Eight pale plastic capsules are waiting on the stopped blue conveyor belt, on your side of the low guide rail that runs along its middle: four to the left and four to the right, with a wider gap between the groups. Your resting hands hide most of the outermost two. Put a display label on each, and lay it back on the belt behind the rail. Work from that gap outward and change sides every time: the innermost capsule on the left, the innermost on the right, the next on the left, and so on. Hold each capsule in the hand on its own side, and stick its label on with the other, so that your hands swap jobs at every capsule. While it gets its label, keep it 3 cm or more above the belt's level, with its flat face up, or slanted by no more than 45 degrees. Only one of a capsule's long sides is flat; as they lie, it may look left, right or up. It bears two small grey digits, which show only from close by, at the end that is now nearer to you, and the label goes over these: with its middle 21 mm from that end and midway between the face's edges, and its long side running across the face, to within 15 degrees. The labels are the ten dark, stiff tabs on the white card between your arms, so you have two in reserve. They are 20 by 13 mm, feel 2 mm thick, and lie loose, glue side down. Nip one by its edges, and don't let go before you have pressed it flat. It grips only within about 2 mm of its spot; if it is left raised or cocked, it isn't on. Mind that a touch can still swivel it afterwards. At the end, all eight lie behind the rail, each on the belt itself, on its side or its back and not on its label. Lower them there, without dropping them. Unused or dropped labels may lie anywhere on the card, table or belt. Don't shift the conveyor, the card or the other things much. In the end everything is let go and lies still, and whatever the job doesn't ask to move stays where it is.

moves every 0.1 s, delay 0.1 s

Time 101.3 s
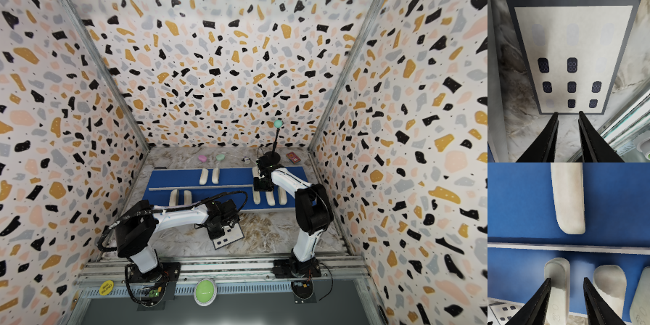C549 R529705373485596525599514506045 L475714316498600501538502408027

R502504499
R502504499
R502504499
R500504498 L501504499
R498504498 L502508498500501499500
R494505498 L501511498
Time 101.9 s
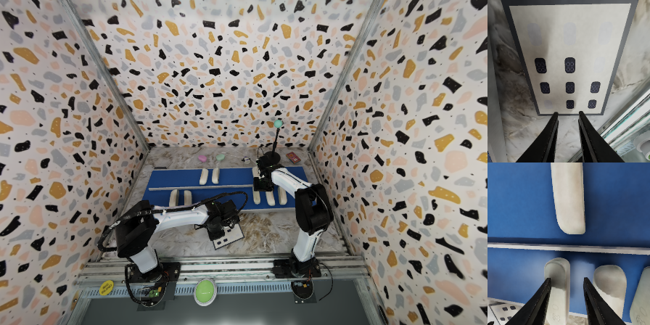C549 R529705373485596525599514506044 L475715315498600501538502407027

R491506499 L501512499
R488507498 L502510501
R488508497 L503507502
R491508497499503498500 L503505502
R492506498499503498500 L502504501
